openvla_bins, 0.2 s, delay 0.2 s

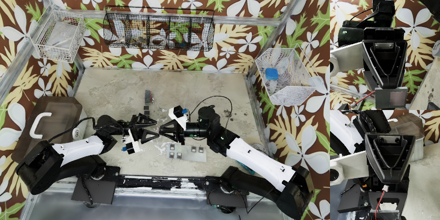R -10 80 711, -98 3 19, 12 -68 72, 22. L -40 76 719, 98 0 -18, 12 74 66, 70. Camera 926, 2 -52 -85

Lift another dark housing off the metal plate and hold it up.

126 129 128 128 128 127 26 128 128 128 128 128 128 199
